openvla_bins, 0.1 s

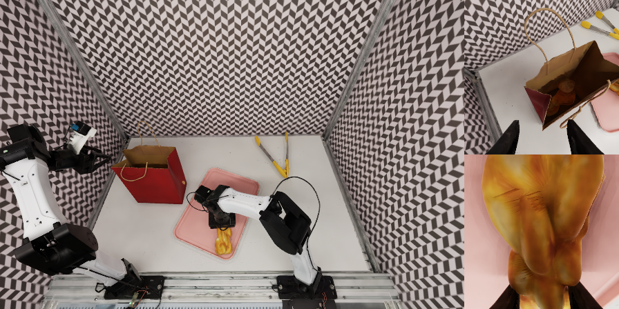R -36 291 867, 3 62 79, 100 -6 1, 51. L -438 2 708, 42 -12 90, 84 41 -34, 49. Camera 878, -2 -63 -78

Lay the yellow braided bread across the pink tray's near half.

128 128 128 128 128 128 117 128 128 128 128 128 128 136
